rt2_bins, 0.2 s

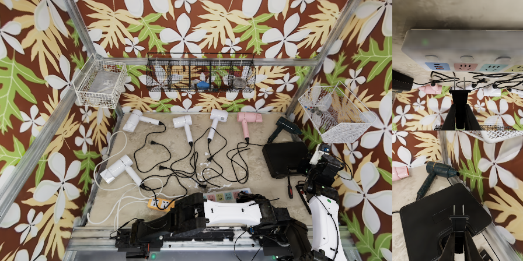R 270 -442 189, 76 -40 -50, -46 -89 1, 13. L 149 -142 95, 70 6 -71, -11 99 -3, 13. Camera -108 68 887, 62 -1 -78, -1 -100 0

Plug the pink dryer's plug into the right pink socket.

0 128 128 128 128 128 128 255 128 128 128 128 128 128 255
